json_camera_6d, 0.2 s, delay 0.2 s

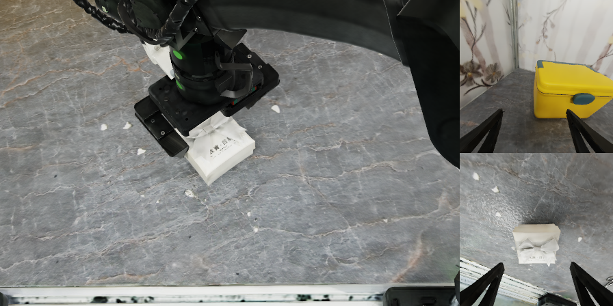R -21 -33 696, 4 44 90, 79 -57 24, 95. L -381 -196 715, -25 -81 53, 95 -30 -2, 95. Camera 692, -2 -42 -91
{"right": {"position": [-0.021, -0.033, 0.696], "rotation": [-0.611, -0.699, 0.370, 0.790, -0.566, 0.236], "gripper": 0.095}, "left": {"position": [-0.381, -0.196, 0.715], "rotation": [-0.173, -0.504, -0.846, 0.954, -0.301, -0.015], "gripper": 0.095}}

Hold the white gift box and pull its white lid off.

{"right": {"position": [-0.023, -0.019, 0.732], "rotation": [-0.612, -0.707, 0.354, 0.790, -0.562, 0.243], "gripper": 0.087}, "left": {"position": [-0.367, -0.195, 0.717], "rotation": [-0.156, -0.519, -0.841, 0.970, -0.240, -0.032], "gripper": 0.095}}
